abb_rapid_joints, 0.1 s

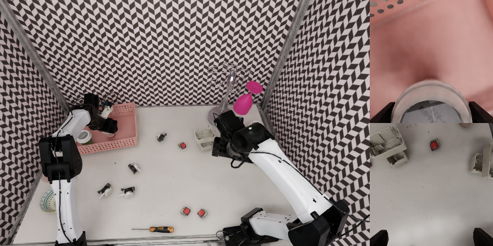R joints 22 67 72 -75 17 39, 235 -262 226, 40 -15 -90, -35 -94 0, 94. L joints -3 137 119 -50 7 16, 556 258 63, 38 -13 -92, -33 -94 0, 76. Camera -147 -36 874, 64 -9 -76, -14 -99 0
T_ROB_R: MoveAbsJ [22.0,66.6,71.7,-75.2,16.7,39.3], vmax, fine, tool0;
T_ROB_R: g_MoveTo 93.6;
T_ROB_L: MoveAbsJ [-3.2,136.6,119.2,-49.7,6.6,15.5], vmax, fine, tool0;
T_ROB_L: g_MoveTo 76.4;

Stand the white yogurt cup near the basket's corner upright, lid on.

T_ROB_L: MoveAbsJ [-3.2,136.0,119.6,-49.5,6.6,15.6], vmax, fine, tool0;
T_ROB_L: g_MoveTo 68.8;
